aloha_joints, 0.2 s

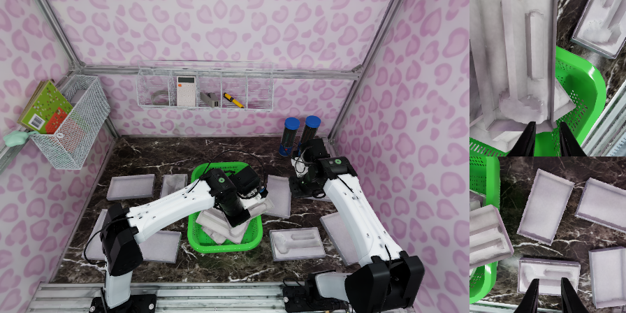R joints 5 76 75 -70 -1 -1, 282 -271 218, 33 3 -94, 11 -99 0, 21. L joints -59 114 106 -68 1 7, 225 -69 166, 12 -22 -97, -91 -42 -1, 25. Camera -109 -32 876, 64 -4 -77, -5 -100 1
[-1.023, 1.985, 1.853, -1.186, 0.013, 0.120, 0.28, 0.093, 1.324, 1.314, -1.217, -0.012, -0.010, 0.23]

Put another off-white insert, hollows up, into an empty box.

[-1.039, 1.988, 1.881, -1.184, 0.006, 0.135, 0.27, 0.093, 1.324, 1.314, -1.217, -0.012, -0.010, 0.24]
